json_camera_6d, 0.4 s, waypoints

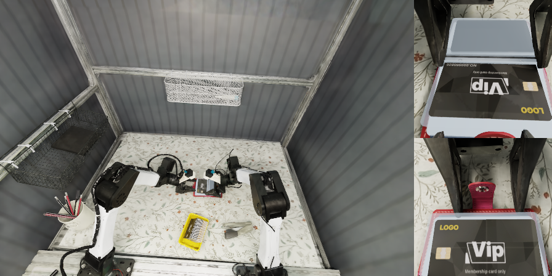R 6 258 895, -83 36 42, 5 -71 70, 84. L -74 258 907, 87 34 36, 0 72 -69, 55. Camera 843, 3 -70 -71
{"right": {"position": [0.006, 0.258, 0.895], "rotation": [-0.556, -0.601, -0.574, 0.045, -0.712, 0.701], "gripper": 0.084}, "left": {"position": [-0.074, 0.258, 0.907], "rotation": [0.495, -0.603, -0.625, -0.001, 0.720, -0.694], "gripper": 0.055}}

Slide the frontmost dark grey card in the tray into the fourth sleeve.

{"right": {"position": [-0.004, 0.262, 0.895], "rotation": [-0.566, -0.587, -0.579, 0.029, -0.716, 0.698], "gripper": 0.082}, "left": {"position": [-0.080, 0.272, 0.913], "rotation": [0.534, -0.607, -0.588, 0.009, 0.700, -0.714], "gripper": 0.056}}
